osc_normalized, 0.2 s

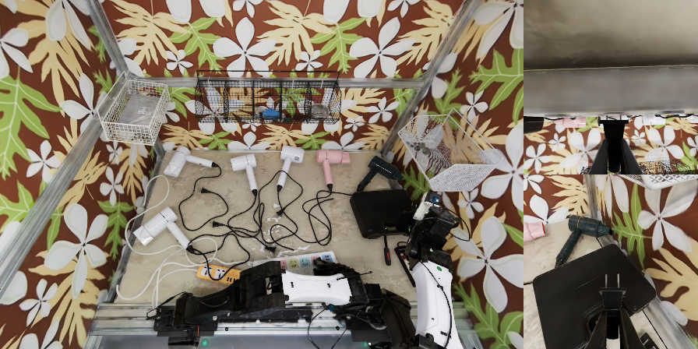R 269 -442 188, 76 -40 -51, -46 -89 1, 13. L 153 -136 64, 74 12 -66, -13 99 4, 13. Camera -108 68 887, 62 -1 -78, -1 -100 0

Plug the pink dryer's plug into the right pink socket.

[0.000, 0.000, 0.000, 0.000, 0.000, 0.000, 1.00, 0.000, -0.001, -0.003, -0.002, -0.004, -0.003, 1.00]
